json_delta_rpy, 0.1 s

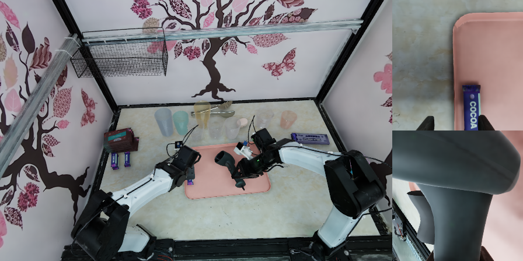R 262 -41 73, -13 69 -71, 27 -67 -69, 34. L 290 181 81, 55 3 -84, 7 -100 2, 40. Camera -120 76 886, 60 5 -79, 2 -100 -5

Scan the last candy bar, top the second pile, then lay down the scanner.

{"right": {"grip": 0.00}, "left": {"position": {"x": -0.9, "y": -3.1, "z": 0.5}, "rotation": {"roll": 0.0, "pitch": -0.2, "yaw": 0.1}}}
